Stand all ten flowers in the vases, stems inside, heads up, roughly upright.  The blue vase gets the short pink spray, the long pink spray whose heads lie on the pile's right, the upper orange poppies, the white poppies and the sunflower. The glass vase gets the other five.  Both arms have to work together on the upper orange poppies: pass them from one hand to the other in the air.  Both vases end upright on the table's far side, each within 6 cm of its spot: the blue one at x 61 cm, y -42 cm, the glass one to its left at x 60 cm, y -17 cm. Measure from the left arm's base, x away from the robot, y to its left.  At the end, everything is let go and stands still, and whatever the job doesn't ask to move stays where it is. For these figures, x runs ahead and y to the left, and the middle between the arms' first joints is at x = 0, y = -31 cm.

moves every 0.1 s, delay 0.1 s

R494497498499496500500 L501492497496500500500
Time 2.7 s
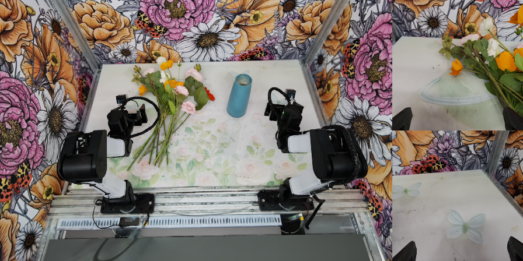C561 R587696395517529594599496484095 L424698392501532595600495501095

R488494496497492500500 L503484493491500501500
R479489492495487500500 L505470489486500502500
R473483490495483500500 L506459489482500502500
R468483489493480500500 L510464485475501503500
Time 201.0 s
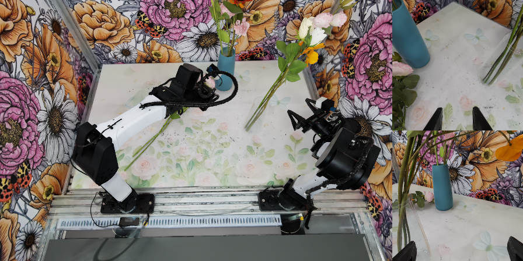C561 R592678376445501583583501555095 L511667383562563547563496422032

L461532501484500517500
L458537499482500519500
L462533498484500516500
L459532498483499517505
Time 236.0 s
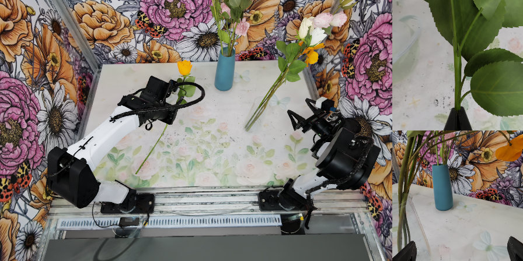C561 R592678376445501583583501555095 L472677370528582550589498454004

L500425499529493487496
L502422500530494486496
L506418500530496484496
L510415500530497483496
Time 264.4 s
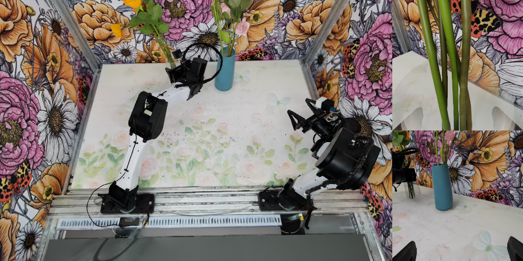C561 R592678376445501583583501555095 L464687441439521577578499562072

L495498495499497503490
L501498497
L503498498
L504498498
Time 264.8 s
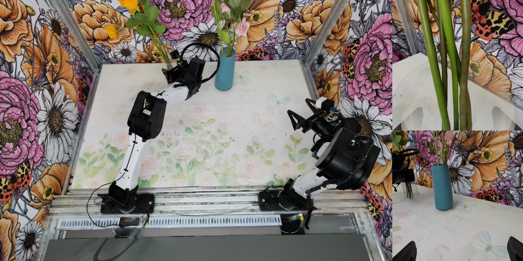C561 R592678376445501583583501555095 L462687440436520574576500565072

L503498498
L500498501499501501523
L497498504499500501523
L506496495499501501519
L518496486498503500500
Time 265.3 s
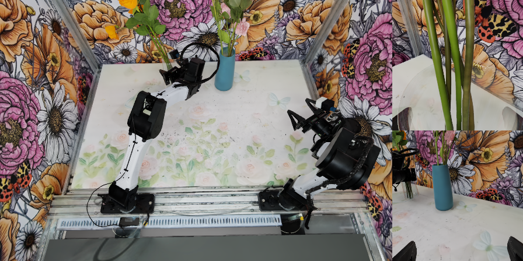C561 R592678376445501583583501555095 L461686439434518573574501567094

L527494476498504499500
L534495468497504499500
L531500473496504499500
L528505472495504499500
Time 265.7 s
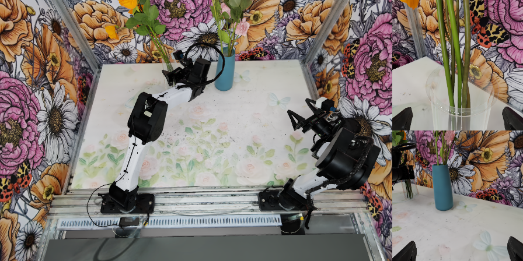C561 R592678376445501583583501555095 L470680431435516574575498566094

L524509470494503500500
L518509474494503500500
L516507469494508500500
L517507463494513501500
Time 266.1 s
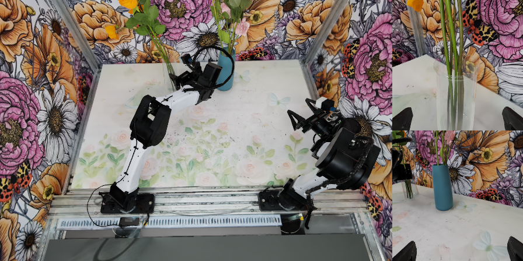C561 R592678376445501583583501555095 L475678424435516575575498566094

L513508472494512500500
L515504477496517498500
L515504480496521498500
L513510483495520499500
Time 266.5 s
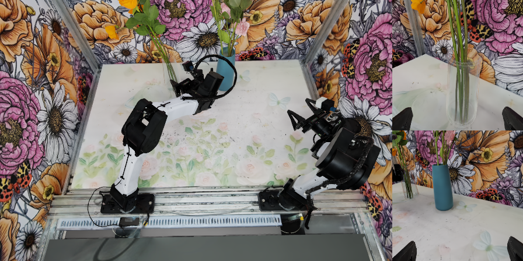C561 R592678376445501583583501555095 L475678413442516580581501558094

L518506487496521498500
L521505490497521498500
L519509488496521499500
L519508491496520499500
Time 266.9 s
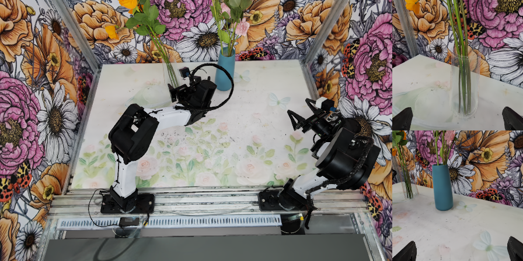C561 R592678376445501583583501555095 L476676407453517587588501548094

L519508495496517499500
L519509496496515499500
L518511495496515500500
L517513493495515500500
